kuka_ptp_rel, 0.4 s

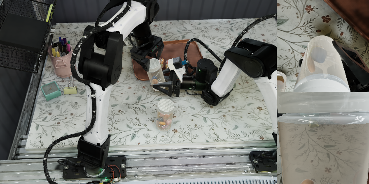R joints 37 132 50 79 -43 -1, 317 83 67, 17 99 -3, 99 -17 -2, 53. L joints -25 110 102 -78 15 -73, 324 106 151, -4 -24 -97, 74 -66 14, 55. Camera -399 182 861, 64 -3 -77, -4 -100 0

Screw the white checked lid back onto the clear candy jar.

R: PTP_REL {A1 0.08, A2 0.16, A3 0.17, A4 0.03, A5 0.09, A6 0.04}
R: GRIP(12.8)
L: PTP_REL {A1 -0.20, A2 -0.22, A3 -0.35, A4 0.50, A5 -0.27, A6 39.17}
L: GRIP(13.4)
